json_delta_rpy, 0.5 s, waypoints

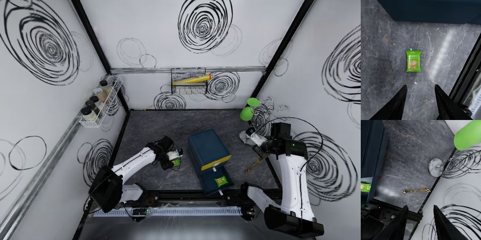R 200 -359 268, 46 -12 -88, 52 -77 38, 50. L 185 139 92, 7 -28 -96, -93 -36 4, 55. Camera -129 73 893, 65 -1 -76, -1 -100 0

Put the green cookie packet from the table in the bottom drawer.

{"right": {"position": {"x": 0.1, "y": -0.1, "z": 0.2}, "rotation": {"roll": 0.0, "pitch": -0.1, "yaw": 0.0}, "grip": 0.54}, "left": {"position": {"x": 33.0, "y": -32.3, "z": -67.9}, "rotation": {"roll": 2.6, "pitch": 0.8, "yaw": -1.0}, "grip": 0.61}}
